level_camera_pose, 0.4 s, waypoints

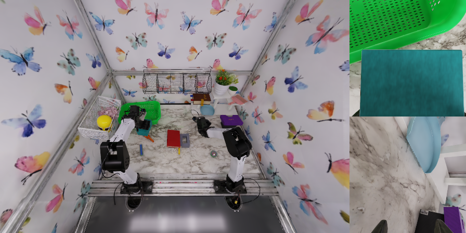R 275 808 600, 39 51 77, 47 -83 31, 46. L -239 736 518, 10 89 44, 98 -2 -19, 80. Camera 888, 0 77 64, 100 0 0
R569702400539551577547417531046 L440684380510589544598498481080

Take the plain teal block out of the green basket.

R590694391565520573512402517047 L453684355537586534572497430040
